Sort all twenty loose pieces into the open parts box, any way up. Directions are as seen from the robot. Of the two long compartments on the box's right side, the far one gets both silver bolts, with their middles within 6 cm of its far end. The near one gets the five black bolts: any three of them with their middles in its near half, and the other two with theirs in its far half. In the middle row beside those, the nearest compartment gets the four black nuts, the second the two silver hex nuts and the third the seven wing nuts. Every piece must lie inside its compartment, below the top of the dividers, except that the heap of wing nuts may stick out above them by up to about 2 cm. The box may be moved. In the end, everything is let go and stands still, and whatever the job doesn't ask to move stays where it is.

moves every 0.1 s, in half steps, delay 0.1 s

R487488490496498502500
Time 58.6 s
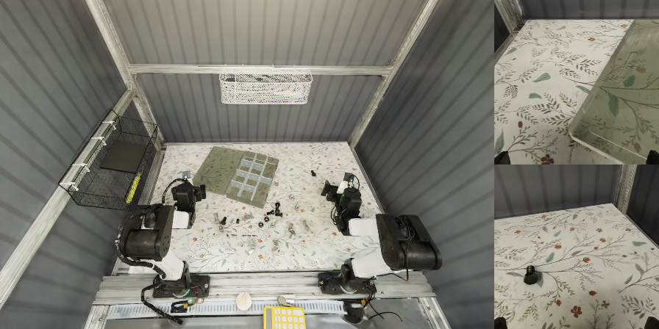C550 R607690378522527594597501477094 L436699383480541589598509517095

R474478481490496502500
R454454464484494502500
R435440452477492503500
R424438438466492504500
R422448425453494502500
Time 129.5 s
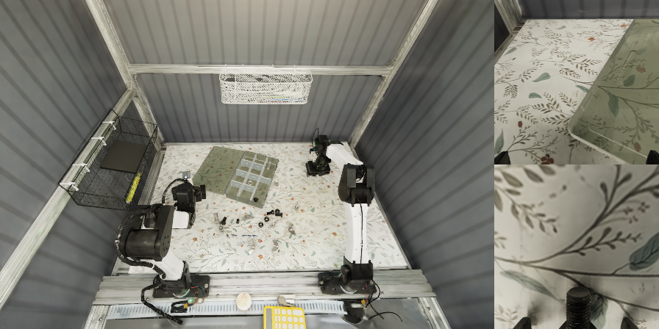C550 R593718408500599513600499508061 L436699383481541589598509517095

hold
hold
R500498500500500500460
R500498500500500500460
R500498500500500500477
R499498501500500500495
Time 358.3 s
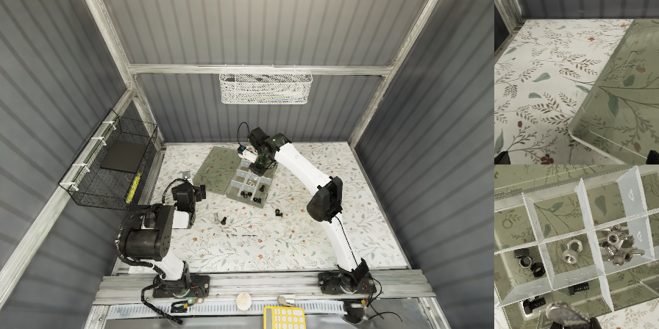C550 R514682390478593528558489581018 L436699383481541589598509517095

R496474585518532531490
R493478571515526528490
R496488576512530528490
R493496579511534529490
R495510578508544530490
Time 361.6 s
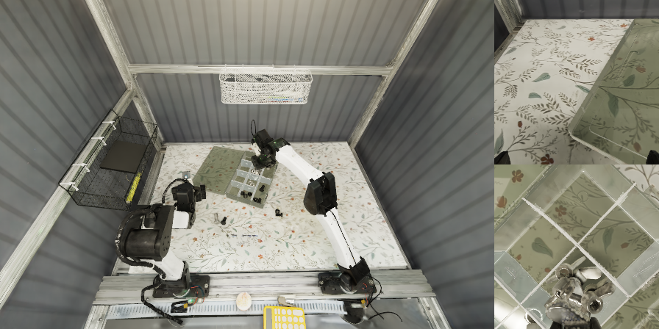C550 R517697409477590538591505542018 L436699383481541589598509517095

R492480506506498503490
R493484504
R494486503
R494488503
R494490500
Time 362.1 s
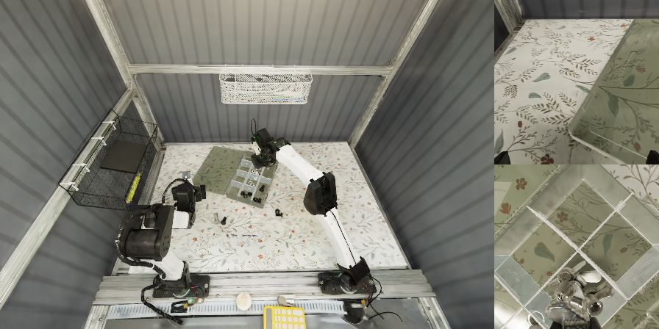C550 R517696410476589540591505542018 L436699383481541589598509517095

R494492500
R494492500
R494492500
R496492502
R493492504
R490492510504500501490
R493508507
R499528499499500499490
R500538494496500496490
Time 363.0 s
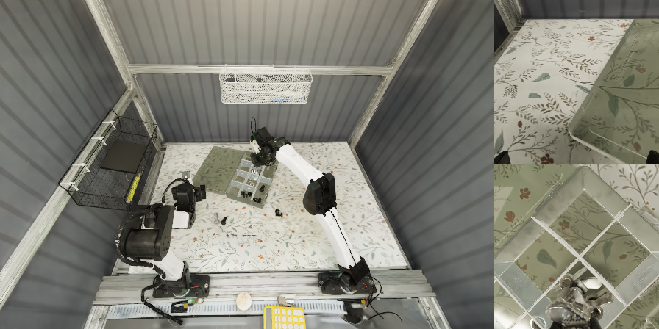C550 R516696412476588541591505542018 L436699383481541589598509517095

R498526496
R497518500
R499524499499498499490
R498522496
R497512500
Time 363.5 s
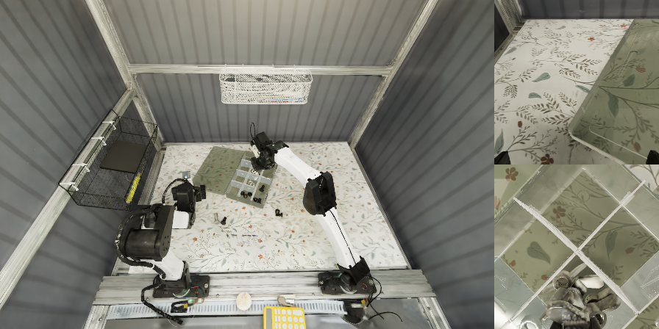C550 R516702411477589539591505542018 L436699383481541589598509517095

R499516499499500499490
R498514496
R499506499
R499506499
R499506499
R499506499
R499506499
R499506499
R499504499
R499504499
R499504499
R499504499
R499504499
R499504499
R499504499
R499504499
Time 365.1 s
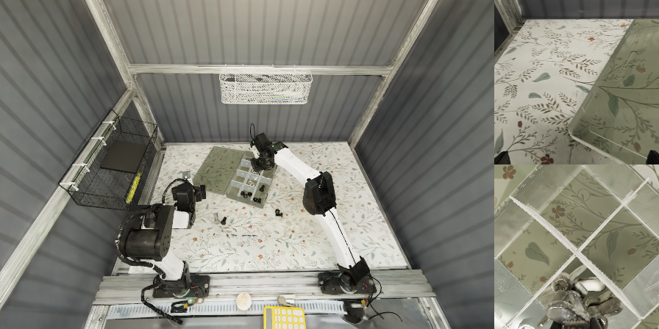C550 R516703411477589539591505542018 L436699383481541589598509517095

R500504497
R500504497
R500504497
R500504497
R500504497
R501504496
R500504497
R500504497
R500504497
R501504496
R501504496
hold
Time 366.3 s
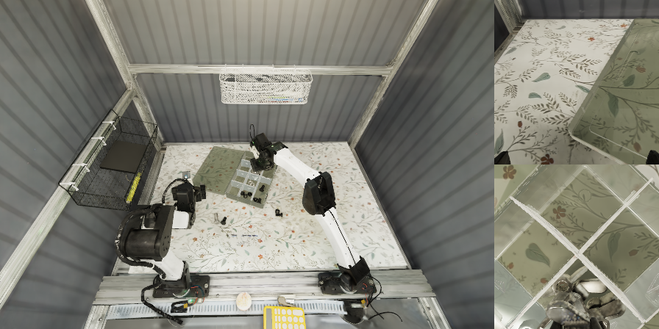C550 R516704411477589539591505542018 L436699383481541589598509517095

hold
R503500497500500500514
R503500497500500500511
R503500497500500500509
R500494500
R500492500
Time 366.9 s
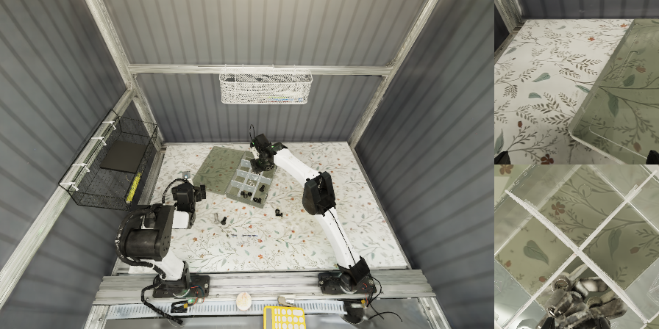C550 R516705410478590538591505542029 L436699383481541589598509517095

R500492500
R500462494499504501500
R498430487497510503500
R488406461493522507500
R480406431487530510500
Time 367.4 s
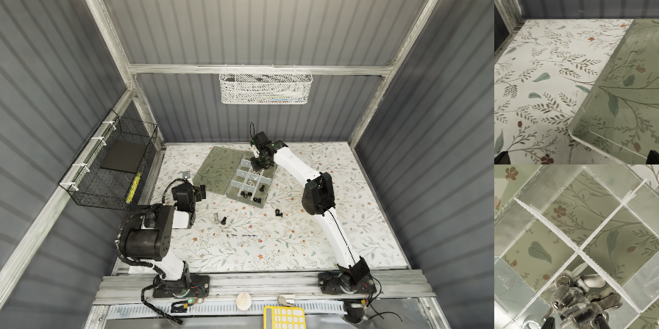C550 R516699410477589539592506540028 L436699383481541589598509517095

R475442402479532508500
R471442397482532507500
R471438403487532507500
R484442438495528509500
R482452444496528510506
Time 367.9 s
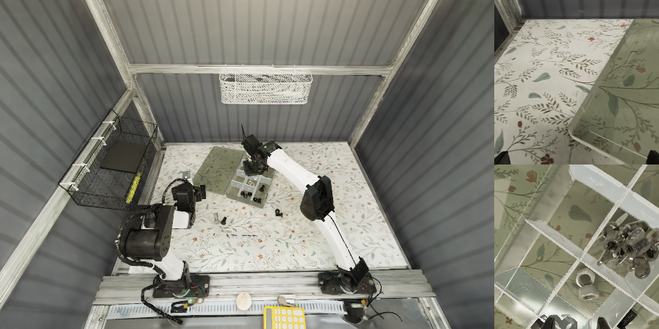C550 R507694394480593532596512525028 L436699383481541589598509517095

R478460442497530511506
R466460434499532513500
R468454453503524514500
R466452451503524514500
R472458451500528514500
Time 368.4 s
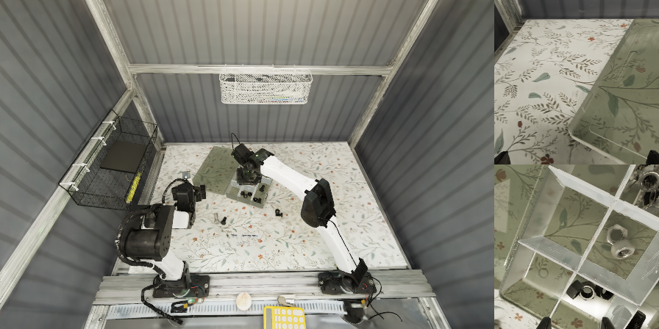C550 R500694381482594529598515511034 L436699383481541589598509517095

R473466438499532513500
R478466448500526511500
R472468443500526511500
R470468444499528513500
R470472438497532511500
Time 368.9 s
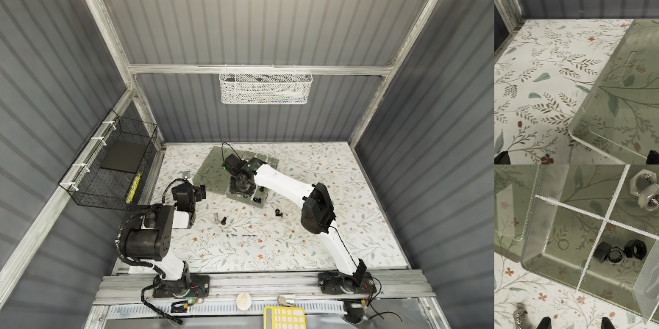C550 R494696369483595527598519497034 L436699383481541589598509517095

R478470451499524510500
R479482452499524507500
R483498451496526504500
R480510445494530503500
R483508454496524502500
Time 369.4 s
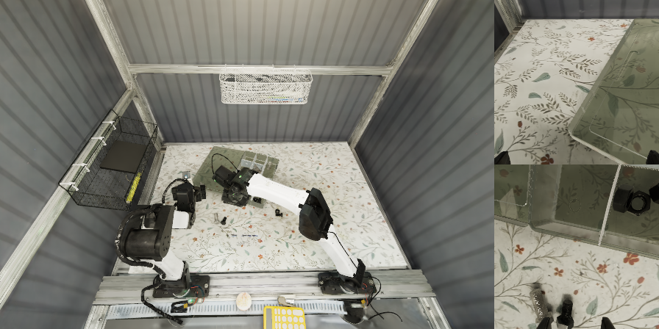C550 R487698357484595526596521484034 L436699383481541589598509517095

R482510449492526503500
R488514452489526500500
R490518452487526499500
R492520453487522499500
R497524472490520499500
